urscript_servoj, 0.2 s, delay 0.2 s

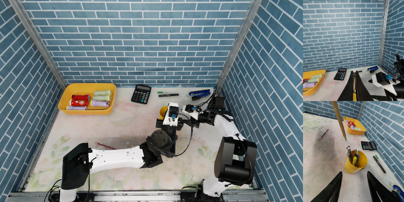R joints -13 91 63 -34 -62 -79, 365 -235 177, 41 81 -43, 91 -29 30, 56. L joints -74 114 89 47 -65 24, 285 -146 360, 98 -13 15, -12 -99 -7, 6. Camera -124 -62 888, 64 -1 -77, -1 -100 0
servoj([-0.2263, 1.5914, 1.0987, -0.5978, -1.0739, -1.3850]) # right
rq_move(101) # right
servoj([-1.2944, 1.9940, 1.5583, 0.8201, -1.1399, 0.4211]) # left
rq_move(240) # left

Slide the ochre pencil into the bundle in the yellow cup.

servoj([-1.2790, 1.9846, 1.5492, 0.8823, -1.1188, 0.4262]) # left
rq_move(255) # left
